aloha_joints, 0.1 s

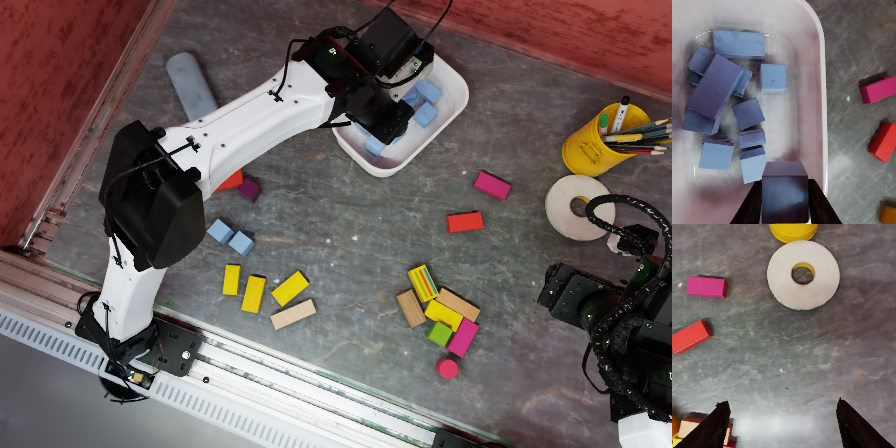R joints 2 70 49 -37 1 3, 307 -302 144, 53 -2 -85, -3 -100 1, 72. L joints -27 128 112 -48 12 -6, 464 29 113, 28 -37 -88, -44 -87 23, 29. Camera 125 13 786, 21 7 -97, 35 -94 1
[-0.466, 2.240, 1.956, -0.837, 0.206, -0.112, 0.32, 0.027, 1.230, 0.854, -0.641, 0.022, 0.051, 0.80]

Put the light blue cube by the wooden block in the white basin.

[-0.479, 2.255, 1.997, -0.827, 0.172, -0.143, 0.20, -0.008, 1.193, 0.838, -0.672, -0.007, 0.015, 0.80]
